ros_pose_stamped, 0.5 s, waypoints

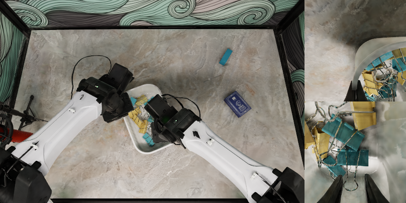R 270 -35 48, 5 16 -99, 14 -98 -16, 31. L 345 107 62, 4 -11 -99, 38 -92 12, 3. Camera 166 -4 753, 30 1 -95, 0 -100 -1
right_pose: {position: {x: 0.2703, y: -0.0352, z: 0.0485}, orientation: {x: -0.994, y: -0.069, z: -0.029, w: 0.081}}
right_gripper: {position: 0.0314}
left_pose: {position: {x: 0.3452, y: 0.1070, z: 0.0622}, orientation: {x: 0.979, y: 0.195, z: 0.011, w: 0.059}}
left_gripper: {position: 0.0026}

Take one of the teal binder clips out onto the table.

right_pose: {position: {x: 0.2707, y: -0.0356, z: 0.0481}, orientation: {x: -0.994, y: -0.068, z: -0.029, w: 0.082}}
right_gripper: {position: 0.0000}
left_pose: {position: {x: 0.3451, y: 0.1071, z: 0.0621}, orientation: {x: 0.980, y: 0.191, z: 0.012, w: 0.062}}
left_gripper: {position: 0.0000}
